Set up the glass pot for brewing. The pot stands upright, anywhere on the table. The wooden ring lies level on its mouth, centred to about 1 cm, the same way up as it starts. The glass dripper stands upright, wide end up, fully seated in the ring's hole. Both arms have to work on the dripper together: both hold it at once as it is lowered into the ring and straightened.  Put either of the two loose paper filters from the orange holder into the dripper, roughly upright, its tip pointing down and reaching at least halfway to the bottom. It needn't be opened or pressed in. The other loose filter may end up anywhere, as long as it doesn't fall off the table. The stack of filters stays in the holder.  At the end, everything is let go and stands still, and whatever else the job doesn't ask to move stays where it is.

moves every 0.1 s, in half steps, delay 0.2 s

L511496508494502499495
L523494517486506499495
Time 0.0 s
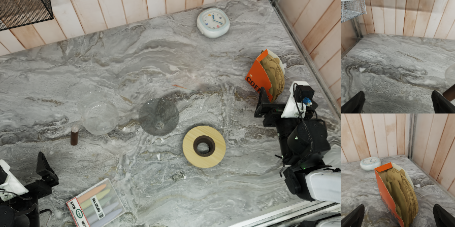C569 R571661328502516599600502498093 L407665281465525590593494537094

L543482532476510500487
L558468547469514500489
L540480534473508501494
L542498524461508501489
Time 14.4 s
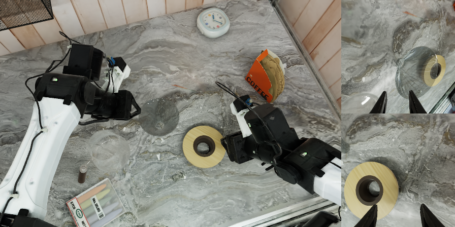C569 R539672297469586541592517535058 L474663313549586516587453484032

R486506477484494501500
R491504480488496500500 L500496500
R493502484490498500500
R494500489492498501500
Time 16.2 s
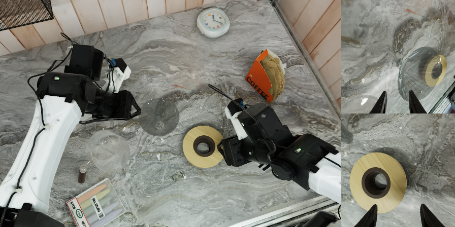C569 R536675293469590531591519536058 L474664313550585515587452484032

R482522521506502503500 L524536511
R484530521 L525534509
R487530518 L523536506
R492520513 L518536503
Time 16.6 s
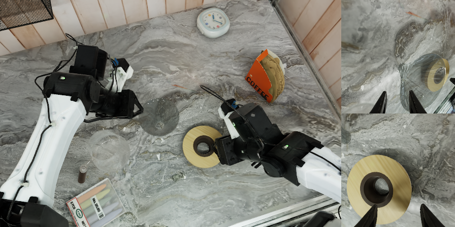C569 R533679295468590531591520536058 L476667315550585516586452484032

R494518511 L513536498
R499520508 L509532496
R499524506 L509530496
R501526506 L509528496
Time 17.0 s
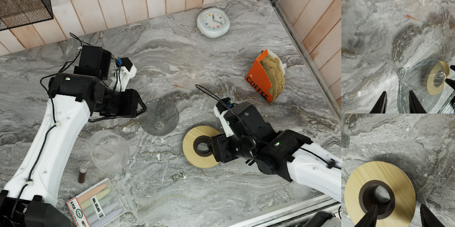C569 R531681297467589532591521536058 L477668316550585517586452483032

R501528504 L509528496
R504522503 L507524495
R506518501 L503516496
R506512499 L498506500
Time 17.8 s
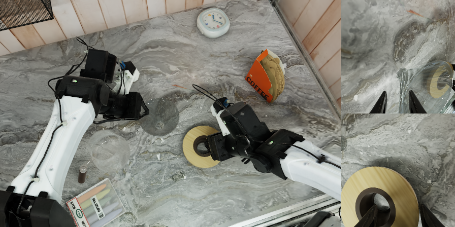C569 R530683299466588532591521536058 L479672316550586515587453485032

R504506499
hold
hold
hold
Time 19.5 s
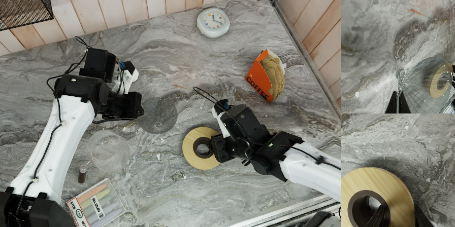C569 R530685298467589533591520536040 L478670315548587514588454486005

R502486500 L491416448509496494496
R502474500 L489412441512494492496
R502460500 L486420430512492492496
R486442499 L481422436514490492496
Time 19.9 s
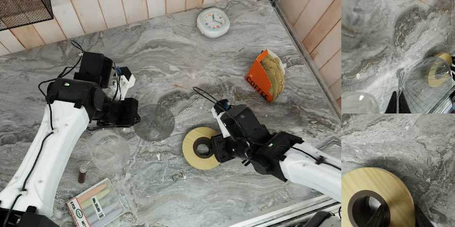C569 R531685298468589532591520536040 L476666304546588510589455489005

R467422504504500503490 L476426441516488493496
R450410505505498505490 L474430444516488493496
R441412499503500505490 L467432447514488492496
R439420491501502504490 L465434449514490492496
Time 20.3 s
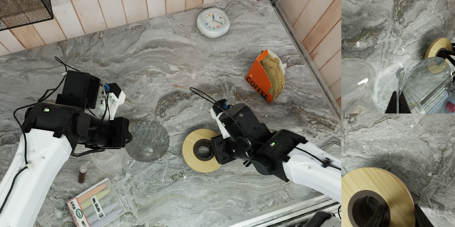C569 R528678296468590530590519540040 L471659291545588513589455492005

R434424486499502504490 L460438450512490492496
R453446491 L472450464509492494496
R452452495498506502490 L468452464507494493496
R449456492498506500490 L461454460507494493496
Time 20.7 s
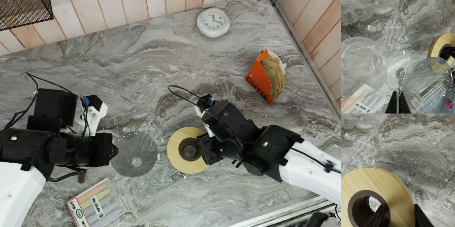C569 R517667293464588530587520544040 L464652282544588518589455497005

R431444489 L449452448505494493496
R444450496 L465454459507498493496
R444452496501506504490 L464452463507500493496
R442458493500506502490 L460456464508500491496
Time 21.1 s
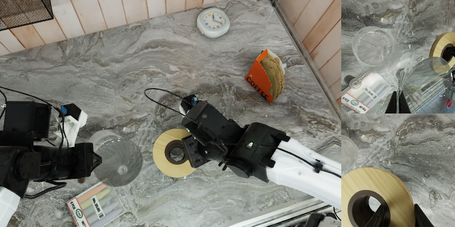C569 R508662290464589528586520546040 L455648276542588521590456502005

R425452488500502502490 L446456460506498491496
R438458493 L461458468508500491496
R446460494501504504490 L473458469508504491496
R454468496502506502490 L479458472508504489496
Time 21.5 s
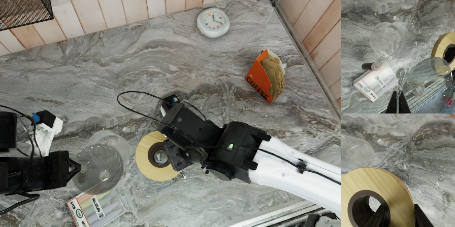C569 R498657288464589527585520549040 L445645271540588523590457507005

R448468496 L476456473508504489496
R448468496502504502490 L475452479510502490496
R457468500502506502490 L486452485512504490496
R471472503501506504490 L499454492514504490496
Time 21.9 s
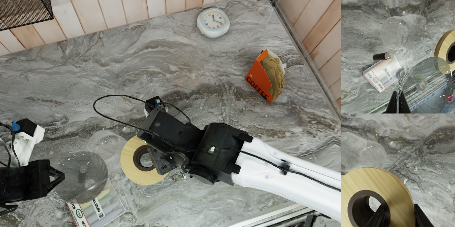C569 R491655286464590526584519550040 L439644267540589522590457509005

R477476504501506504490 L503456494514504490496
R479478502501506504490 L503458494514504490496
R475476503501506504490 L501458496514502490496
R471474503503506505490 L500458498514502490496
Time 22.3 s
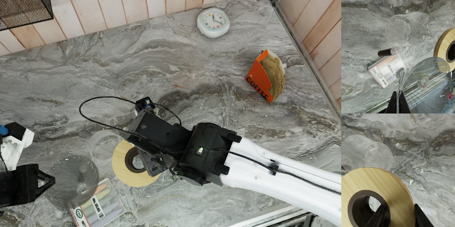C569 R488654285465590525584519550040 L436642265541589522590457509005

R473474503503506505490 L500458498514502490496
R473474503503506505490 L500456498514502490496
R479478506501506504490 L506460499514502490496
R484480507501506504490 L510462502514504490496
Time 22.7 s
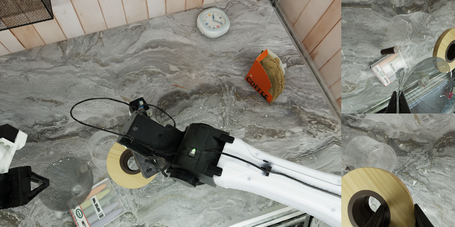C569 R485653284464590525584519551040 L434641264541589522589456510005

R488482508501506504490 L516464503514504490496
R490480508503506505490 L515464505514504490496
R488480508503506507490 L513466505512502492496
R488480510503506507490 L513466505514502492496
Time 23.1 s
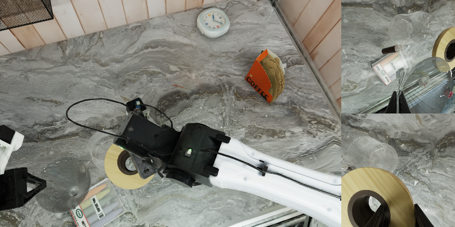C569 R484653284465590525584518551040 L433641264541588522589456509005

R488482508503506507490 L513470505512502492496
R491488506 L510480502507502493496
R495496503 L506490503
hold
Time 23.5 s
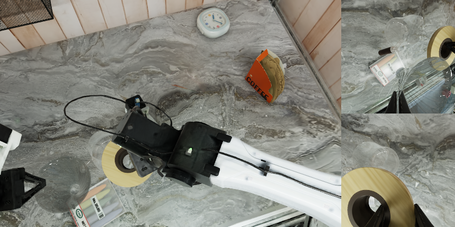C569 R483650285463589527585520549040 L435637264544586526588453506005

hold
L500504502
L498504502
L498504502
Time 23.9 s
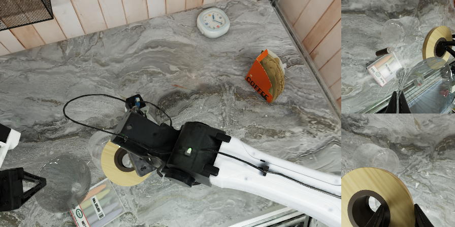C569 R483650285463589527585520549040 L435636264545585527588452505005

L498504502
L498504502
L498504502
L498504502
L498504502
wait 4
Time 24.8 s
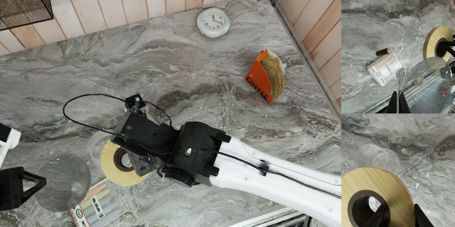C569 R483650285463589527585520549040 L435637264545585526588452506005

R484504511
R468506520498500498490
R446510537499500496490
R439516544499500494490
R466516530498498491490
R475518526498498489490
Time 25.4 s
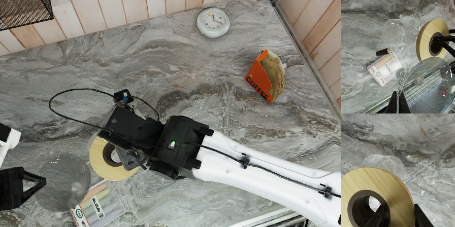C569 R473651289462588528585521549040 L435637264545585526588452506005

R483516525496498489490
R476512530498500491490
R492516523498500491490
R508526512496498489490
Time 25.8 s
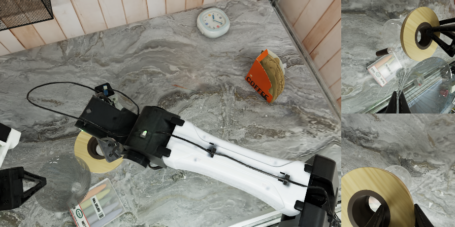C569 R465652294462588528585520549040 L435637264545585526588452506005

R515532507496498489490
R511532508497498493490
R509532508497500493490
R509534508497500493490
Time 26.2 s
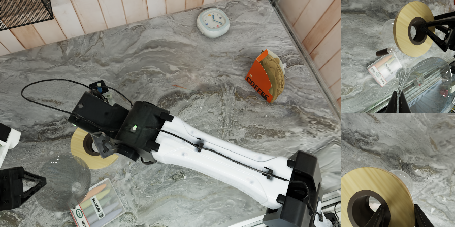C569 R464654295464589528585519549040 L435637264545585526588452506005

R509538506497498493490
R511540506497500493490
R513540505497500495490
R511534506
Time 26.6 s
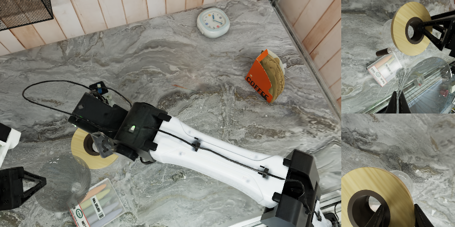C569 R464657295465589528585518549040 L435637264545585526588452506005

R511526506
R509514506
R509512506
R513514505
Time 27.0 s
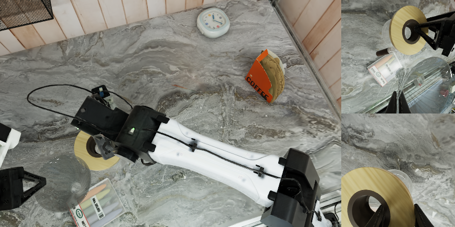C569 R463660295465589528585518549040 L435637264545585526588452506005

R513514505
R513514505
R511508504
R508504501
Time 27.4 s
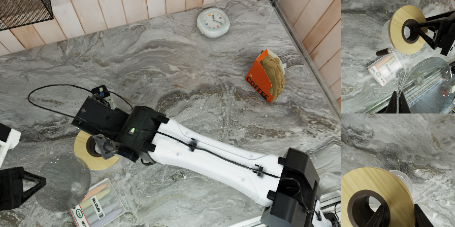C569 R464661295466590527586518549040 L435637264545585526588452506005

R505502497
R501500494
R503498494
R503498496
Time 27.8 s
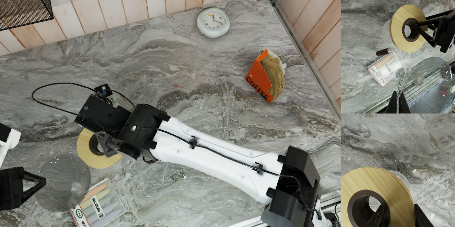C569 R465661296466590527586518548040 L435637264545585526588452506005

R505498497
R505498497
R505498497
R505498497
R504498499
R504498499
R504498499500500498517
R504498499500498498517
R504500499500500498515
R500496502
R498494502
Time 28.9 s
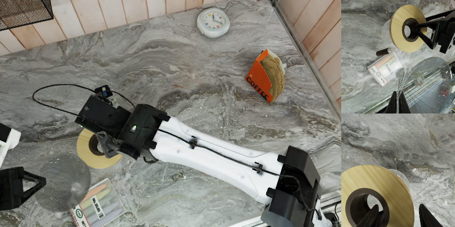C569 R466662295467591526585517549055 L435637264545585526588452506005

R497492504
R502476498
R509460494
R517434487499508506500
R521414486496514511500
R512426490496514511500
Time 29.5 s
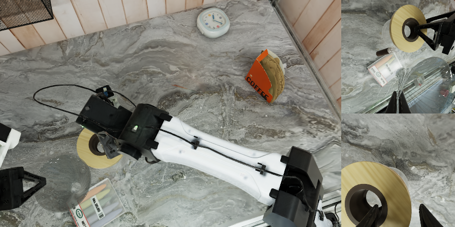C569 R467659295468591526586516549055 L435637264545585526588452506005

R508426489493522517491
R506430489486530522491
R507426485481536525488 L507488516
R505414485480540529493 L515476531502500502496
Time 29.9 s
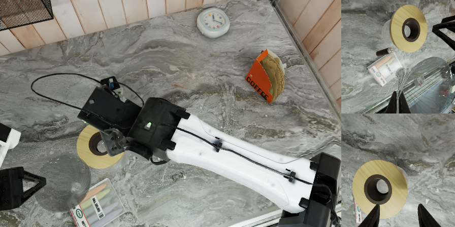C569 R470648293464589527588523541047 L435637264545585526588452506005

R505414487482540529491 L526476556
R505422487483536527494 L536486568500498502496
R502444488484530521500 L533496561
R498462491487522516500 L528508560500494502496
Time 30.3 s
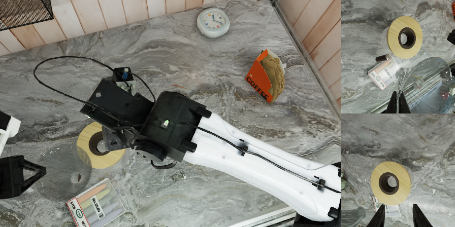C569 R472635292458586528590537523035 L437633272544585527589454503005

R495474493490516512500 L522510557502492502496
R493480493492512511500 L522508555504494503496
R493478495494510509500 L519506552504494503496
R491474494496508509500 L514504545504496503496
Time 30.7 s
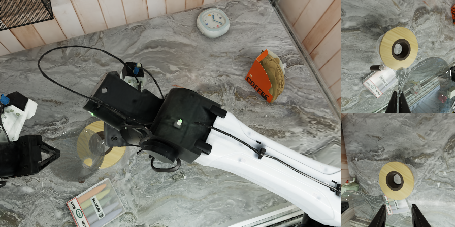C569 R473632291456585528590542513035 L442635280543586526589454504005

R491478496498506510500 L511504539504496503496
R491482496499504508500 L510502532506496503496
R491488496499502506500 L509502528506496501496
R489490496 L511500528
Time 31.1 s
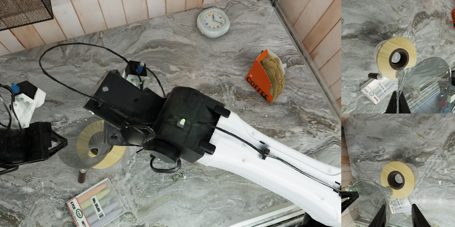C569 R473630291455585528589544510035 L443636285542587526589455505005

R489492496 L511500528
R489492496 L511502530
R491492496 L510500524
R490494498 L507498518
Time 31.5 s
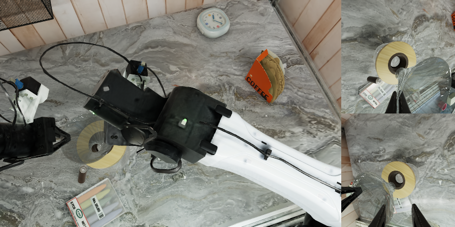C569 R473630291455585528589544509035 L444636287542587527589455506005

R492498499 L506496513
R494500501 L506496513
R496504501 L506496513
R498506502 L506496513
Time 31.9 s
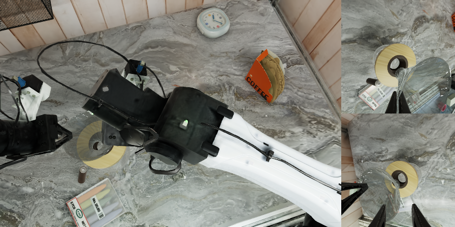C569 R472628290453584528588546509035 L445637288542587527589455506005

R498508502 L504496511
R498508502 L501498506
R498508502 L499498504
R498508502
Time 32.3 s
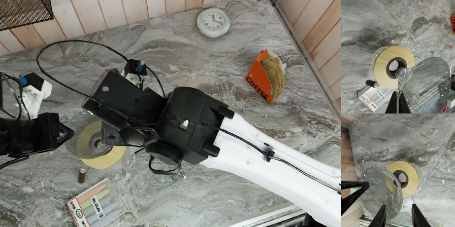C569 R472628290453584528588546509035 L445636289542586529589455505005

R498508502
R498508502
R498506502
R498508502
R496518501498500502500
R492528501497500506500
R487534504497500506500
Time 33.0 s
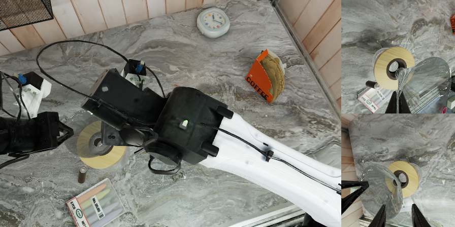C569 R472628290453583528588547509035 L445636290542586529589455505005

R489520506499502506500
R486498510502502511500
R488500510501502508500
R494506509
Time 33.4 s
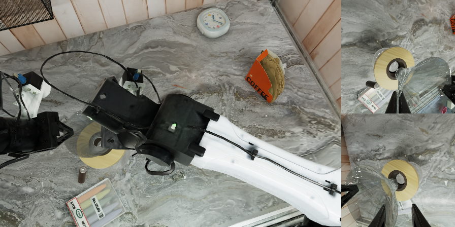C569 R469635290452584527588547509035 L445636290542586529589455505005

R496506509
R494512509
R494520509
R496522509
